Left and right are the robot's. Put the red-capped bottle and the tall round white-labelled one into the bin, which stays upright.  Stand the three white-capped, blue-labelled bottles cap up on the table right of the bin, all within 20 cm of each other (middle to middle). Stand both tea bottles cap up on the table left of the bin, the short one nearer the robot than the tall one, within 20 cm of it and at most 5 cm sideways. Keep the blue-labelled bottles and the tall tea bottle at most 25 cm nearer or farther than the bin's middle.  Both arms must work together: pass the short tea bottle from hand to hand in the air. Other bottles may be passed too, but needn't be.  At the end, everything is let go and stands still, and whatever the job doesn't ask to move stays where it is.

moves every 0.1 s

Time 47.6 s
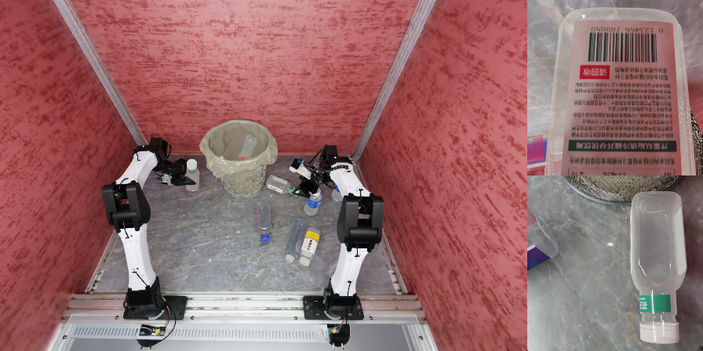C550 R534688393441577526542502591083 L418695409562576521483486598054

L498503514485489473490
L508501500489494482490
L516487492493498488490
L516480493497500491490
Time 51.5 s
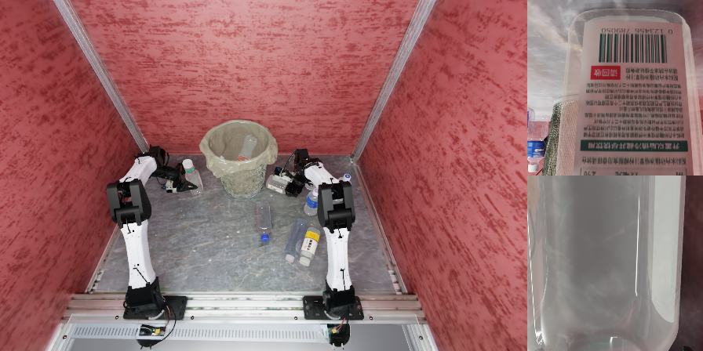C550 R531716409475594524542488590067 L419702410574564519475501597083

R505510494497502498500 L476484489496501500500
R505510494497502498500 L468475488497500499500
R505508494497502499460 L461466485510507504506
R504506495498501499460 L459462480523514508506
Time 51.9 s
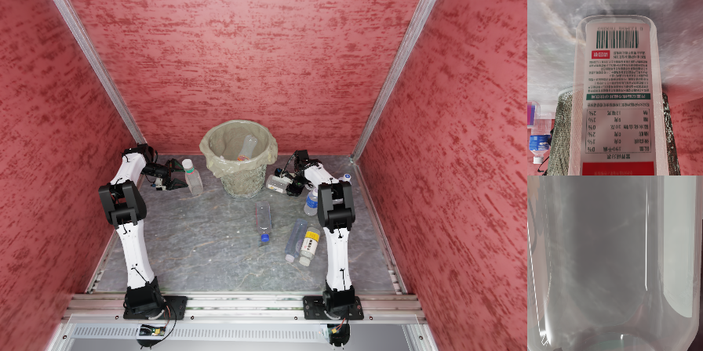C550 R532717408476594523543488590047 L408696408574565520476497597087

R502504497499501500477 L471460472541524513500
R501503497499500500478 L483451467558531517500
R501503497499500500478 L502448468569536519500
R501503497498500499478 L512451478576538520500
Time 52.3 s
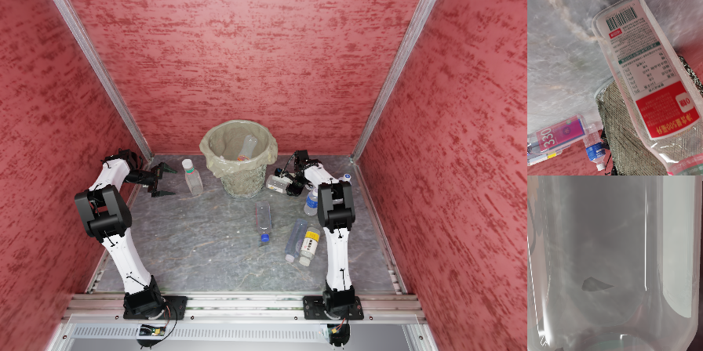C550 R531717408476594524543488589047 L404686394571564530504454589088

R504494495 L525461487575538519500
R506485493497500499490 L532469490574538518500
R509471491496502500490 L541470493573538519500
R511456491496503500490 L545466494575537519500
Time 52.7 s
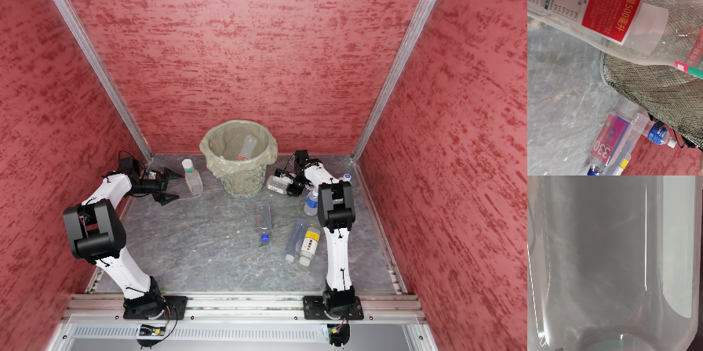C550 R532716406477595520544492590047 L414683386574555540540417540088

R511443488493516505490 L547462494576536519500
R508432488492528510490 L547461494577535518500
R500425480488543517490 L548461494578534518500
R493419474485552522490 L549462492578532517500
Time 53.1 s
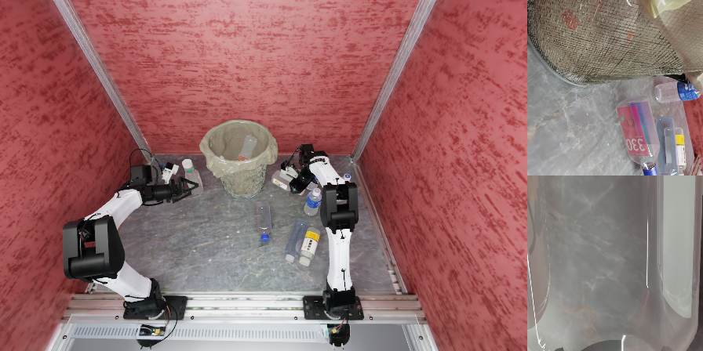C550 R536706402477596514567505574047 L430679381580542543556422471088

R479414469483556530490 L549461490579530517500
R468413468481558536490 L549459489581529516500
R457418464479553544490 L549458488582527516500
R451424460478548550490 L549458487583525515500
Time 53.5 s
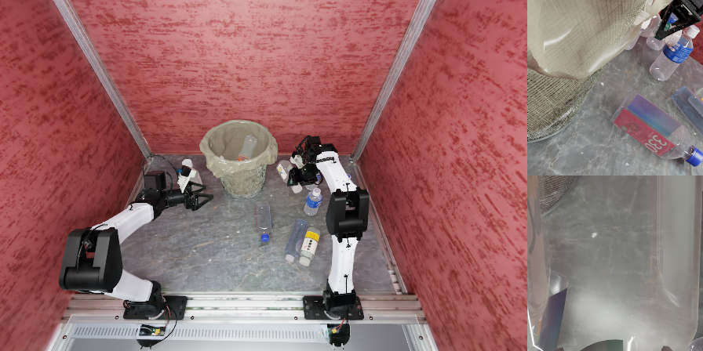C550 R529687392458590513589539524046 L447675375587529539547468418088

R445432453475540555490 L548459485584521513500
R442433455476534559490 L547459484585518511500
R437431454477524560490 L546460484585514509500
R434428452478516561490 L545458484585512507500
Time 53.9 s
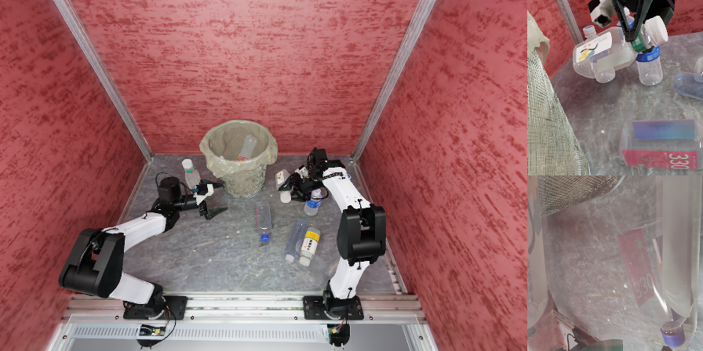C550 R515678374425565511561574472046 L464671367594516531524535410088

R438433455482506553490 L540463485576508504500
R445439457486498545490 L535471487566506501500
R461451468489495532490 L525489492543503502500
R474463472490494522490 L518502495525501503500
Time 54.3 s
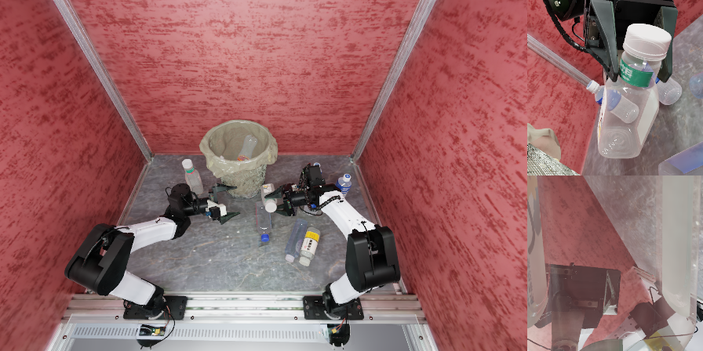C550 R501671359407537504530580448046 L475669361597507525511576436088

R486467484496495515490 L509500499515499502500
R492470490502496510490 L504496502511498500500
R495471494506496508490 L502494504508497499500
R496472495508496507490 L501493504507497499500
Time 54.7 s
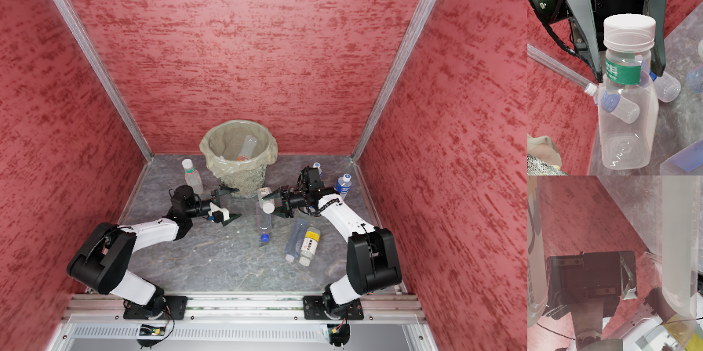C550 R499669357405533502525577441046 L477670360597508524508580441088

R496474495509495507490 L501492504506498498500
R496474495509495506490 L501491504506498498500
R497478496508496505490 L501492503505498498500
R497484498507497503490 L501493502504499499500
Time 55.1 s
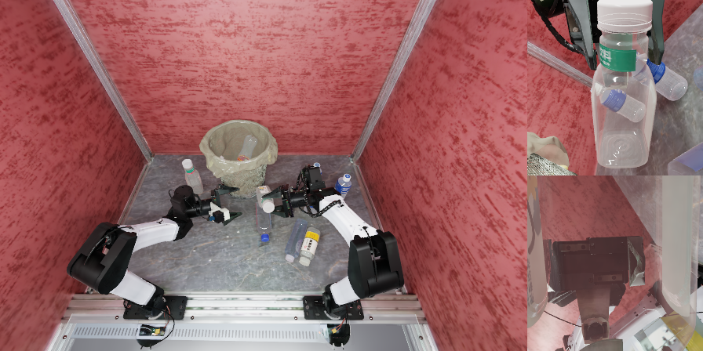C550 R498665356404528500523580445046 L477669361596506526510582444088

R498489500505498502490 L501495501
R499493502504499501490 L500497501
R500496503 L500497501
R500498502 L500497501
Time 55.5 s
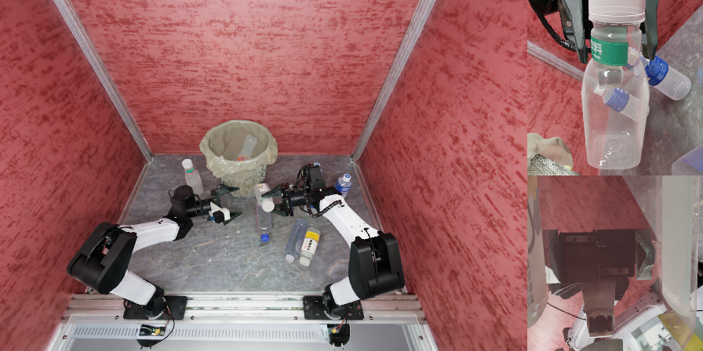C550 R498663356404526500523582448046 L477669361596506527510583445088

L500498501
L500498500
L500498500
L500498501
L500498500
L500498500
L500498500
L500498501
L510497503501501498500
L520497505502502498500
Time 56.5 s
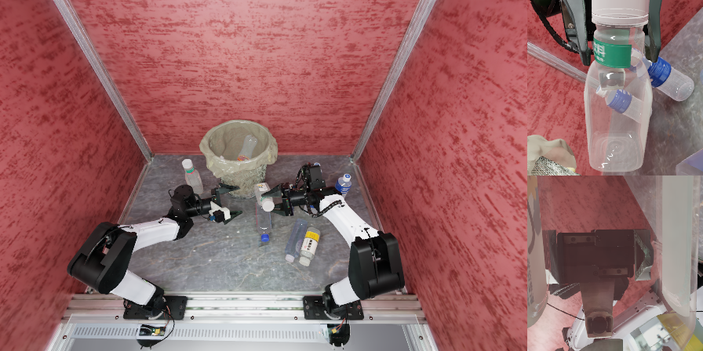C550 R498663356404526500523583449046 L478668362596505526510584446088

L539501509501503497500
L552504513499502498500
L554504514
L549502513
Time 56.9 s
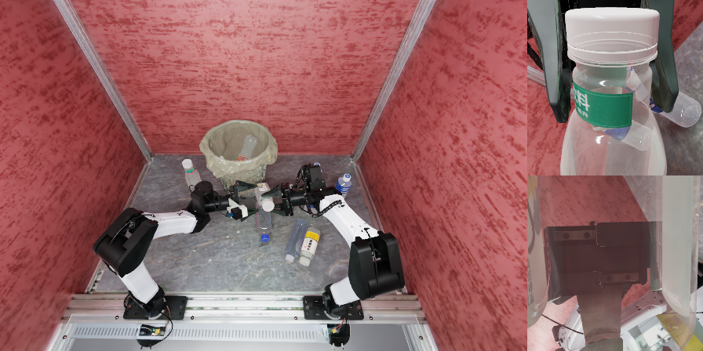C550 R498663356404526500523583449046 L495668364598503519508585447088

L535501511499497499500
L525503509498497499500
L512506507497497500500
L505506505497498500500
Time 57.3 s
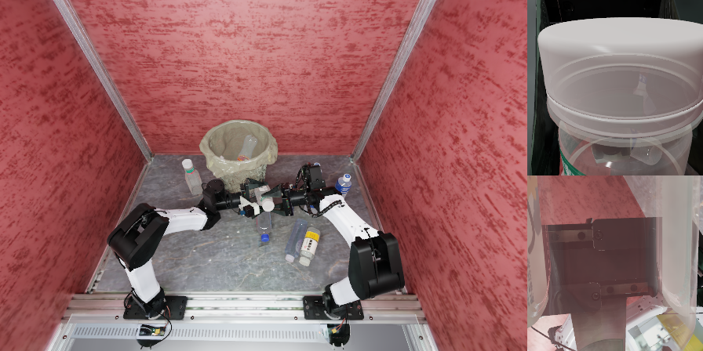C550 R498663356404526500523583449046 L502668367598502520509585448088

L502505503497498500500
L502504503497498500500
L502505503
L502504502
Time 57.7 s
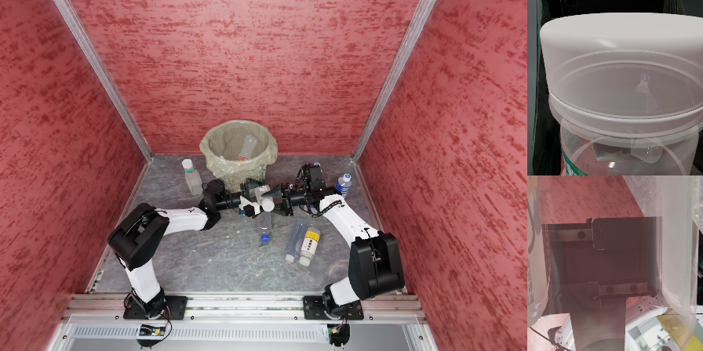C550 R498663356404527500523583449046 L502668367598502521509584447088

L501504501498499500460
L501502501499500500460
L500501501500500500472
L500500500500500500488
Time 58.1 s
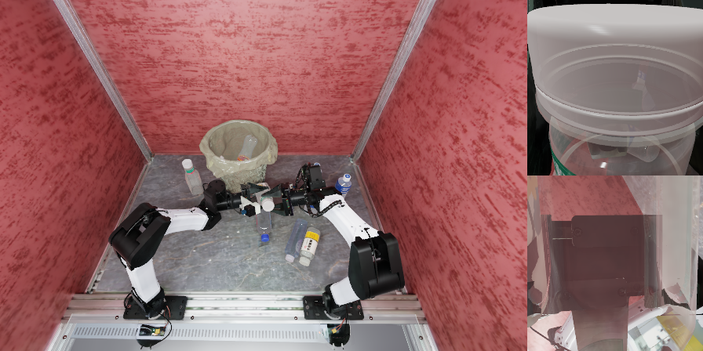C550 R498663356404527500523583449046 L503669367598503522510584446054

L500500500500500500489
L500500500500500500489
R500500500500500500524 L500500500500500500490
R500500500500500500524
